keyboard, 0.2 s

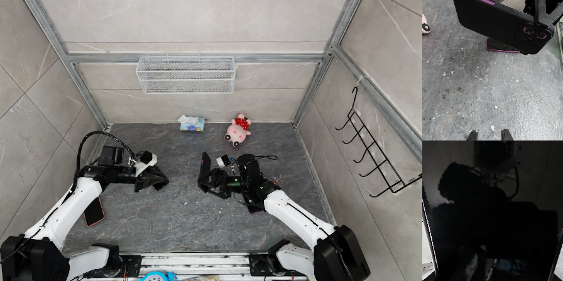R -20 680 348, -93 34 14, 34 94 4, 74. L -189 669 374, 88 44 18, 26 -12 -96, 19. Camera 888, 0 77 64, 100 0 0

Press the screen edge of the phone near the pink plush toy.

R> a4 f10 w2 i1 q1 l5 x13 L> a10 f15 s1 k7 q4 j3
